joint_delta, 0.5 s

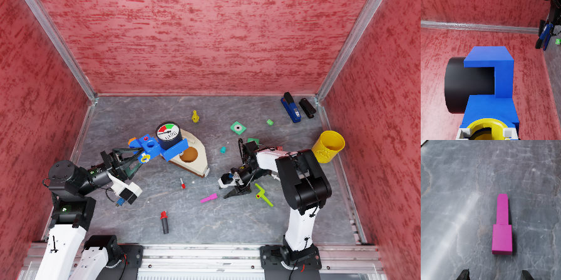R joints 19 112 56 -42 -55 -98, 226 -85 34, -33 75 -58, 92 40 -1, 34. L joints 1 40 33 9 59 84, 230 163 331, 53 -85 1, -5 -4 -100, 36. Camera -83 -38 924, 52 1 -85, 1 -100 -1

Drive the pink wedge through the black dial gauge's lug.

R536494449645496604499 L500500500500500500464
